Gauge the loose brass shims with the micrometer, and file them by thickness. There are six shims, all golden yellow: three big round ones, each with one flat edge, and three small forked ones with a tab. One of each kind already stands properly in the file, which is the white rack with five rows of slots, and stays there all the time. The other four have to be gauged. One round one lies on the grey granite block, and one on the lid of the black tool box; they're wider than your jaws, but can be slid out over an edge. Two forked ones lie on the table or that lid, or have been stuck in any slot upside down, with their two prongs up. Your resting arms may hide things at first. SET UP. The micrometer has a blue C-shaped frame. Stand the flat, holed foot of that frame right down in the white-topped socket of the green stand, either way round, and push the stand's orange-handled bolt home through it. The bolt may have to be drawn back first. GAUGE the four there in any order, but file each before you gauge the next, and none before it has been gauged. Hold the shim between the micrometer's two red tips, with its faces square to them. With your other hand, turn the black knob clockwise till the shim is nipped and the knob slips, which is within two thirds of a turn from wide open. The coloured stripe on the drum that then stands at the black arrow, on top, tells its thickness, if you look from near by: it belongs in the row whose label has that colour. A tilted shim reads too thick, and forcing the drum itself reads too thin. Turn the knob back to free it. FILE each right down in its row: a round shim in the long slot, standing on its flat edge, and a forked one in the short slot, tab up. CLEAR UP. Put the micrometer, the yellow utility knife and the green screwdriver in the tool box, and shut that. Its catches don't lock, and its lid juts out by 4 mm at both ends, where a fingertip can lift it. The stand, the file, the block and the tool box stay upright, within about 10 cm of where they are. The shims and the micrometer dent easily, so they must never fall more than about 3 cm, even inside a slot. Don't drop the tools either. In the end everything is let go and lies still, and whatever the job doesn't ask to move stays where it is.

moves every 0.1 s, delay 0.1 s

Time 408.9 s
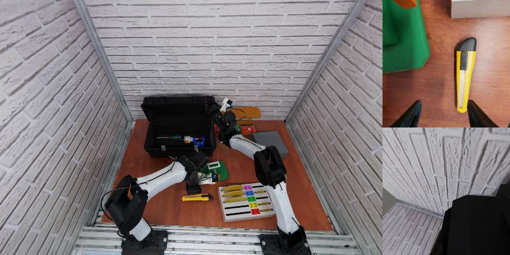C549 R518645424452469582499594534007 L503706325520598507505506400057

L503509483494500500500
L503508484495500500500
L503508485495500500500
L502508484495500500500
L502508484495500500500
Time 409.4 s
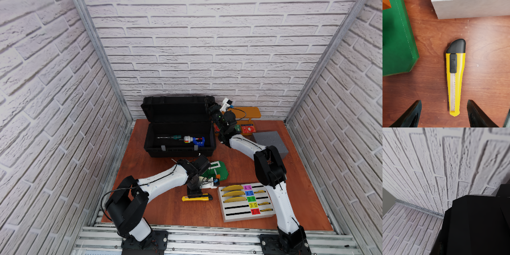C549 R518645424452469582499594534007 L504708321519598505504504400057

L502507487495500500500
L502505490495499500500
L501504492496499500500
L501504493496499500500
L501504493496499500500
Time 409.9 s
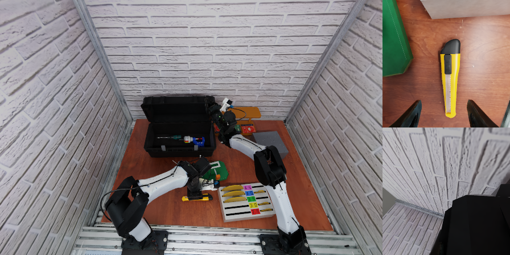C549 R518645424452469582499594534007 L504708320519598504503503400057

L501504493496499500500
L500504493496499500500
L499504494497500501500
L498504496
L498503497
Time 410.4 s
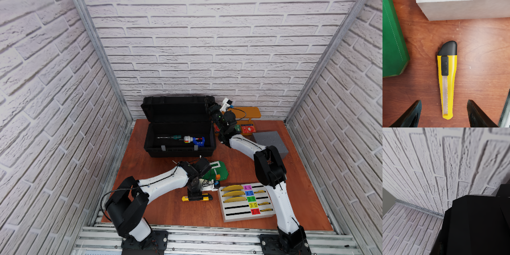C549 R518645424452469582499594534007 L505708318521598502504501400057

L498503498
L498503499
L499503499
L499503500
L499502500
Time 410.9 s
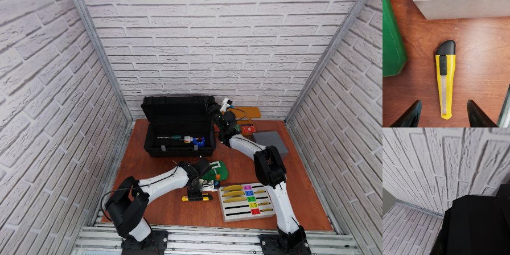C549 R518645424452469582499594534007 L505709318520598501504500400057

hold
hold
hold
L500509501
L501517501
L501516501
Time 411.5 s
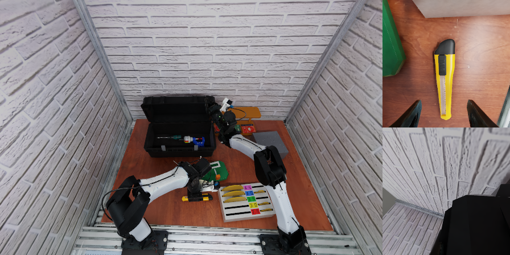C549 R518645424452469582499594534007 L504710317519598500504499400057

L503515503
L506511505502500497500
L506512505503500497500
L505509504
L505507504
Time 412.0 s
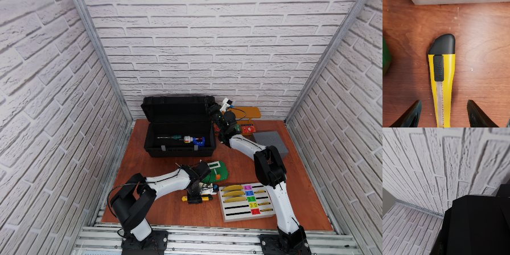C549 R518645424452469582499594534007 L503718317518598499504498400057

L505506505
L505508504
L504509503
L504509504
L504506504
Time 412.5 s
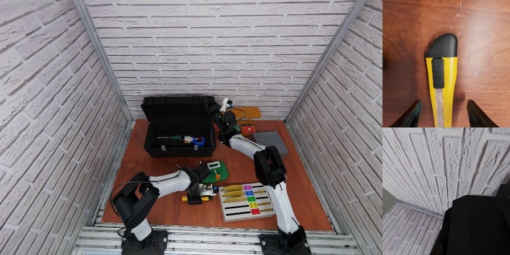C549 R518645424452469582499594534007 L504720317518598499504499400057

L504503504
L504501504
L503500503
L503500503
L502500502
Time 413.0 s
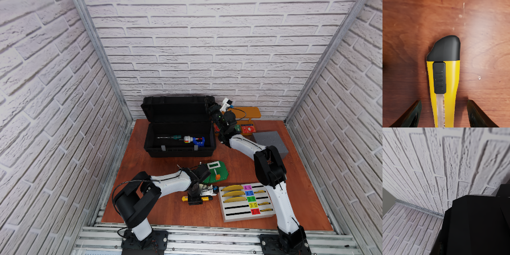C549 R518645424452469582499594534007 L504722317519598500504499400057

hold
hold
hold
hold
L499500500500500501460
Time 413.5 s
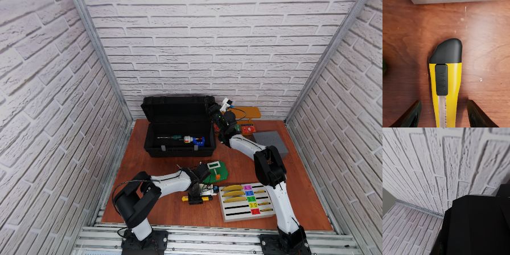C549 R518645424452469582499594534007 L505722318520598501504500400057

L499500500500500501460
L499500500499500501461
L499500500500500501472
L499500500500500501472
L500500500500500500472
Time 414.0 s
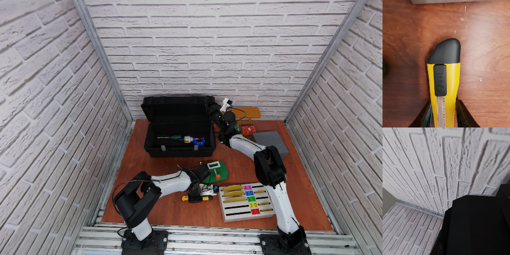C549 R518645424452469582499594534007 L505722318520598501504500400029

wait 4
L500483500
L501467500
L495454509502501500490
L491445518505502498490
L481450525508504498490
L471460529509505500490
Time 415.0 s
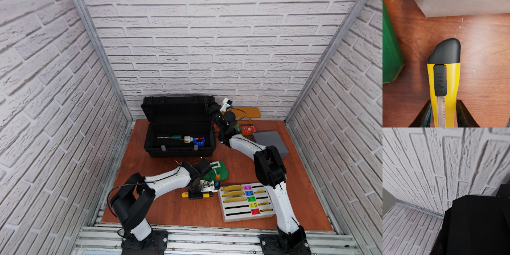C549 R518645424452469582499594534007 L504710322520598502503502400029

L467469530509507501490
L476477522508507501490
L479474524509508500490
L479471528511509499490
L476466534512509498490
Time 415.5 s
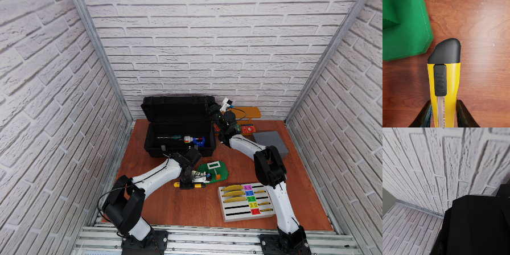C549 R518645424452469582499594534007 L494704330517598506498506400029

L480470529511507498490
L481470527511508499490
L479470527511509499490
L474467532512509499490
L479471527511507499490
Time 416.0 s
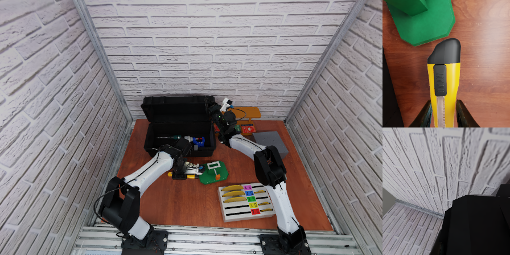C549 R518645424452469582499594534007 L484697342518597514493515401029

L481471526511508499490
L480471526511509499490
L476468531512509499490
L480473526510507499490
L483475525509508499490
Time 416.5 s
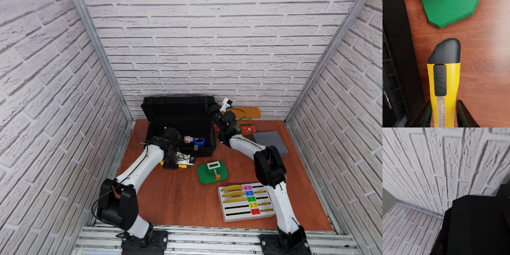C549 R518645424452469582499594534007 L476690351518596522489525404029

L483477525508509499490
L478475530509509499490
L482478525508507499490
L485480527509508499490
L486481530509509498490
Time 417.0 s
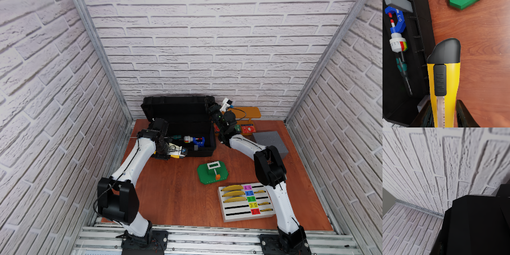C549 R518645424452469582499594534007 L467683362518594530483533407029

L485481534510509498490
L486484541511507498490
L493489544512507499490
L498491543511507498490
L500494546512506498490
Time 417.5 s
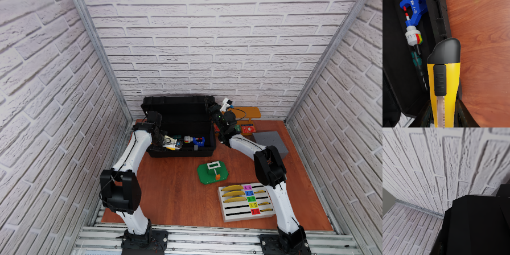C549 R518645424452469582499594534007 L462682375520591535477539411029

L499494549513505498490
L500493548514505498490
L499498549513504498490
L499502549512504498490
L499499539510503498490
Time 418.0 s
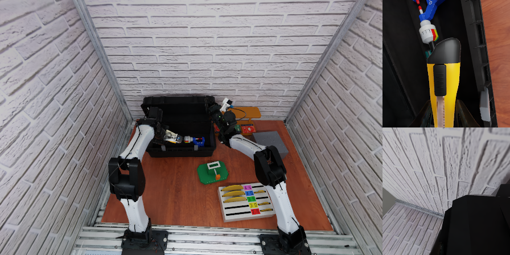C549 R518645424452469582499594534007 L462686390522589541473546415029

L498508533505503498490
L498515527501503498490
L497523527499502498490
L497532523496502498490
L497520515498501498490
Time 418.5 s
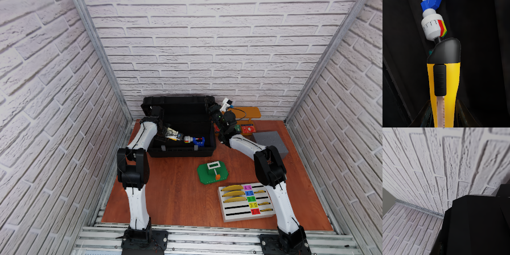C549 R518645424452469582499594534007 L462698400522590537472542414029

L498517512496501497490
L498515509494501497490
L498519506488501497490
L497525498484501497490
L497519492485501497490
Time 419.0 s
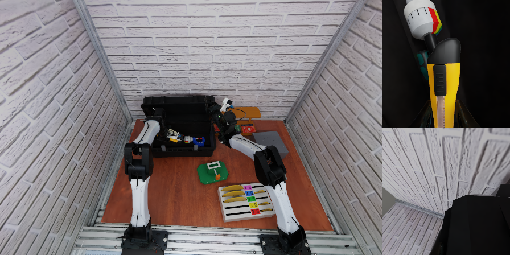C549 R518645424452469582499594534007 L462709404522594527473532409029

L498515489487501497490
L499509491490501497490
L500508495492501497490
L500507496494501497490
L500506496495501497490
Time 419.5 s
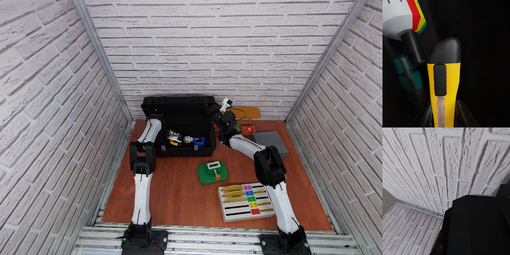C549 R518645424452469582499594534007 L462715402522597514473520406029

L501505498496501497490
L501504501497501497490
L501502501498501497490
L501503499498501497490
L501502499498501497490
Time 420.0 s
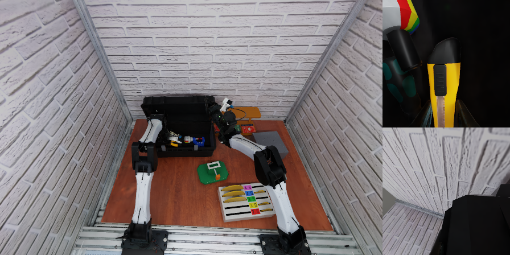C549 R518645424452469582499594534007 L462718402522597510473516405029

L502501500499501497490
L502501501499501497490
L502500500499501497490
L502498500499501497490
L502498500500501497490
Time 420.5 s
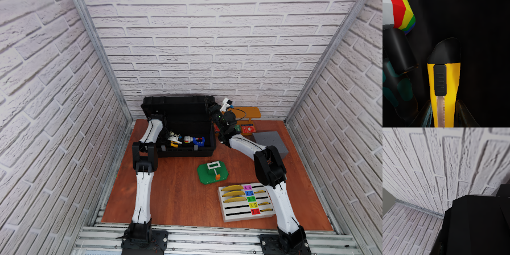C549 R518645424452469582499594534007 L462719402522597509473515405029

L502497500500501497490
L502497500500501497490
L501498500
L500498500
hold
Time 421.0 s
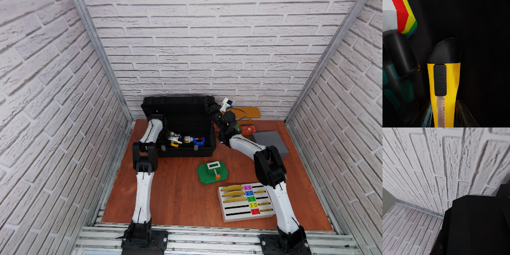C549 R518645424452469582499594534007 L463719402524597509472516405029

L498499500
L498500500
hold
hold
hold
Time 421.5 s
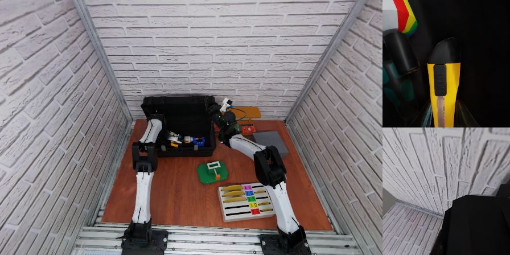C549 R518645424452469582499594534007 L462718402525597509472516405029

hold
L500500500500500500514
L500500500500500500513
L500500500500500500512
hold
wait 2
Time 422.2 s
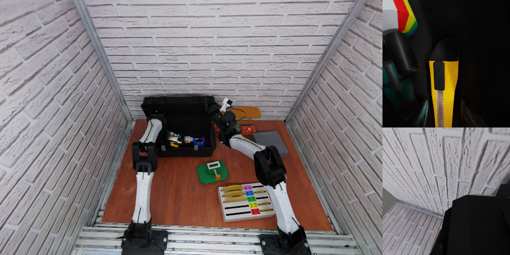C549 R518645424452469582499594534007 L462719402525597509472516405041

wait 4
L498491499502500500500
L497482498505500500500
L497471499510500500500
L497456504517500500500
L499439514527500501500
L500433520532500501500
L501430515530500501500
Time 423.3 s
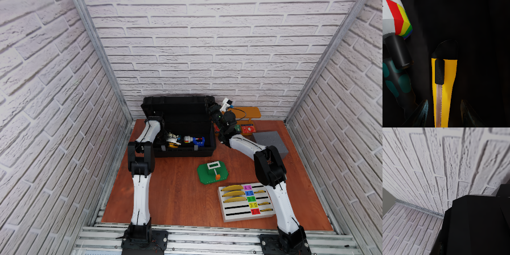C549 R518645424452469582499594534007 L461711399525595519473526407041

L501430508527500501500
L501429500523500502500
L502429492521499502500
L499438482516498503500
L496450473511497504500
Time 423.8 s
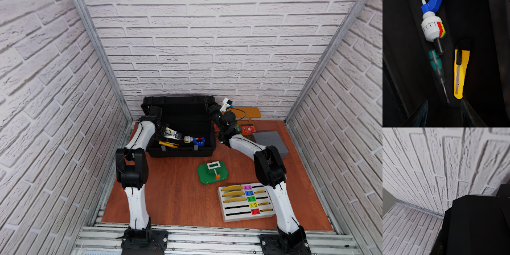C549 R518645424452469582499594534007 L461689396526588541473547416041

L496464473507497504500
L495475468504496504500
L494482462501495504500
L494484455499494505500
L496483468501495504500
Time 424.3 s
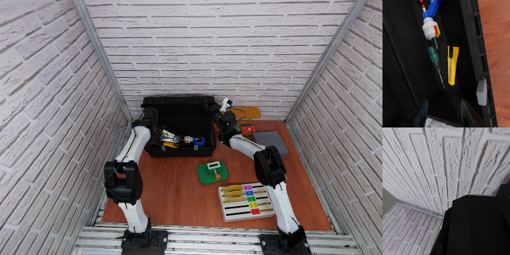C549 R518645424452469582499594534007 L459682384522588543473548416041

L493484468501494504500
L488488466501493504500
L485491458499493505500
L479491458500492506500
L474492460501491506500
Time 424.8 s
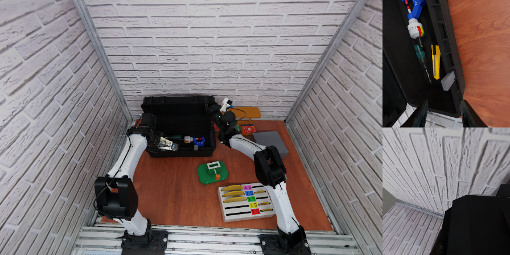C549 R518645424452469582499594534007 L456678368517590541474544414041

L470497463500490507500
L475498473500491506500
L479498479501493506500
L482498482502494505500
L481499481502494505500
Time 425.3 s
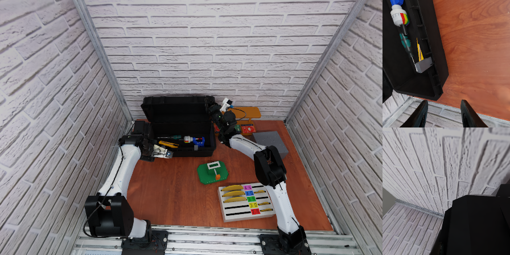C549 R518645424452469582499594534007 L448679358509591539479540411041

L483497484502495505500
L485496487502496505500
L487497489502497504500
L488498489502497504500
L489497489502497504500
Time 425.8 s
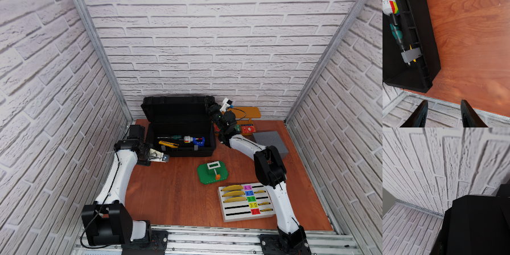C549 R518645424452469582499594534007 L444680353506592539483539410041

L490496490502498504500
L490496491503498504500
L491497493503498504500
L493497494503498504500
L494496497503498504500
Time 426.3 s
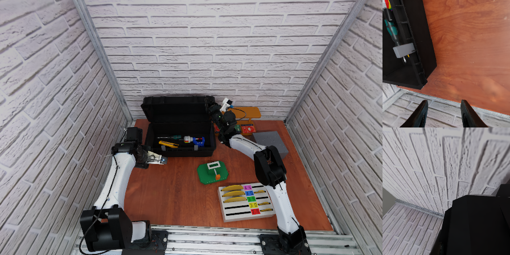C549 R518645424452469582499594534007 L442680350505592538483539409041

L495496498503498504500
L495495498503499503500
L496495498503499503500
L497495499503499502500
L497497500
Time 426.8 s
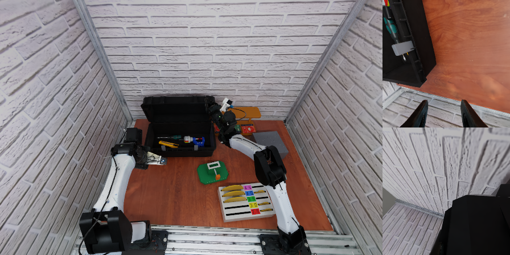C549 R518645424452469582499594534007 L441679349502592540483540410041

L498499502
L499500502
hold
hold
hold
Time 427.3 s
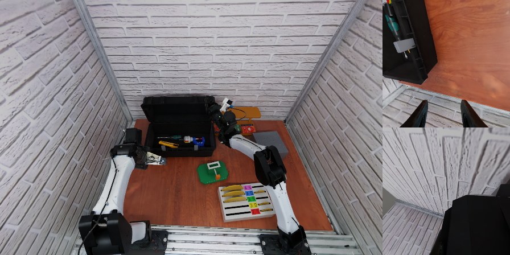C549 R518645424452469582499594534007 L441679350501591541483541410041

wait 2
R499511499499500499500
R498522498498500497500
R498524485505500497500
R498524475511500497500
R498523480508500497500
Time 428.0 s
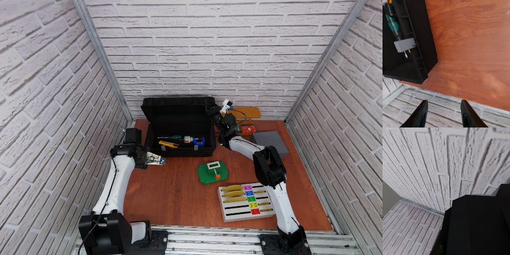C549 R518645419453462579498590543007 L441679350501591541483541410041

R498523481509500497500
R498522483508500496500
R498522483509500496500
R498521486508500497500
R497520488507500497500
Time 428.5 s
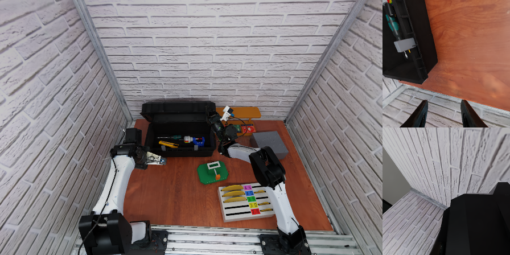C549 R518648411453450573498583556007 L441679350501591541483541410041

R497518494504500497500
R499508496503500498513
R500498497503500499513
R500495497503500500537
R501491497503500500531
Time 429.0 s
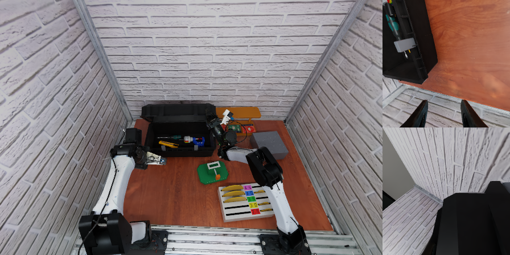C549 R517652409452448571499581559026 L441679350501591541483541410041

R502486496505499501517
R503478493507499503500
R503477493507499503500
R503477493507499503500
R504477494507500503500
R504477494507500503500
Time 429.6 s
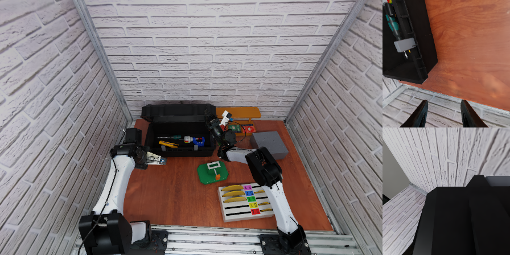C549 R516655409450451572501582557050 L441679350501591541483541410041

R505478495506500504500
R505478495506500504500
R505478495506501504500
R505479496506501504500
R505482496504501503500
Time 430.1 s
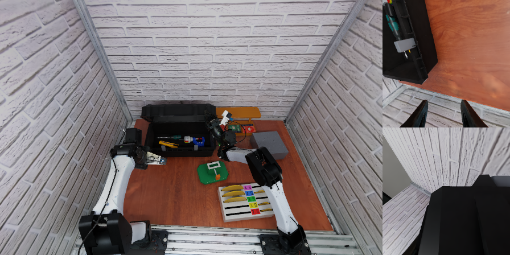C549 R517653409451449570500581559050 L441679350501591541483541410041

R504487498503501502500
R503492499
R503493499
R502494500
R502494500
R501494499
R501495499
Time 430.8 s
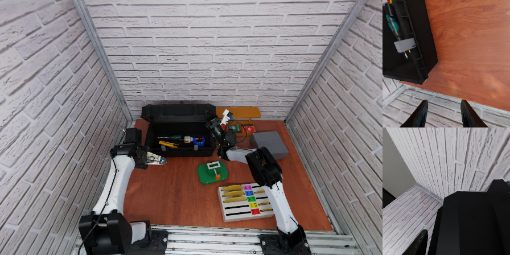C549 R517651408451446569499579561050 L441679350502591541483541410041

R501497500
hold
R500504501
R499504501
R500504501
R500504502
R500504501
R499504501
R500504501
R500504501
R500504501
R500504501
R502505503491501500508
R503506505484501499508
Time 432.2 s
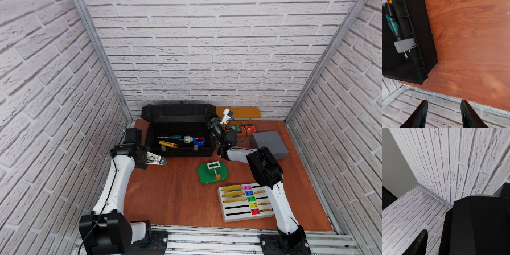C549 R517650408452446569499579561053 L441679350502591541483541410041

R504505505477502500512
R504499504476501501508
R504500504474501502512
R504506506473502501508
R505511507471502501512
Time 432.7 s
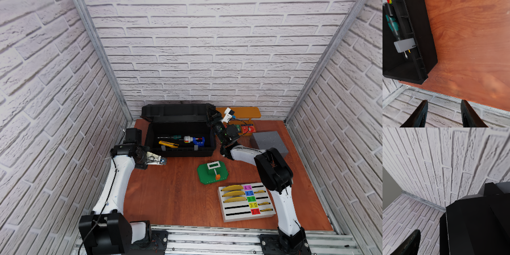C549 R519649409453468582502593537073 L441679350502591541483541410041

R506514507470503501508
R506515507470503501513
R505514506470503501509
R502513515479501501505
R501513523487501502500
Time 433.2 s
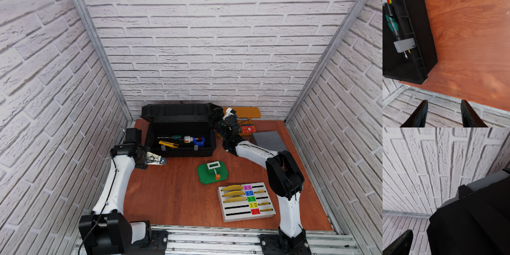C549 R521652412457497590503600505088 L441679350502591541483541410041

R499524519490500501500
R499544514489500499500
R500558509488500497500
R499561506488499496500
R498553493491499497500
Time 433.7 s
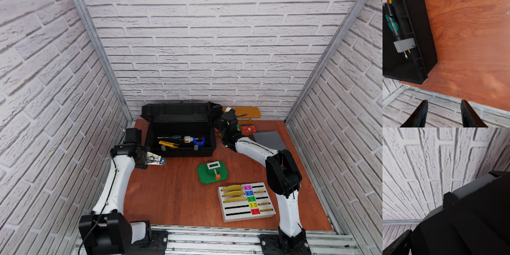C549 R521657416458504591504600498089 L441679350502591541483541410041

R498548481492499498500
R499550470493499498500
R501549466492500498500
R502550466494501499500
R502549468495501499500
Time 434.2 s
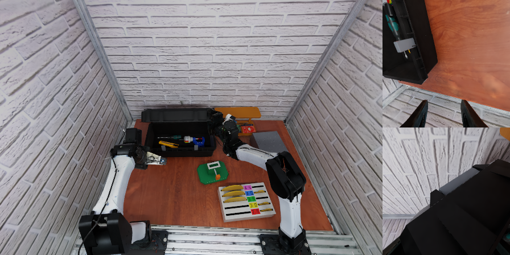C549 R521662405456500590503600501089 L441679350502591541483541410041

R501549469496501500500
R501549471497502501500
R501546469494502499500
R501542468491502497500
R501537466488501496500
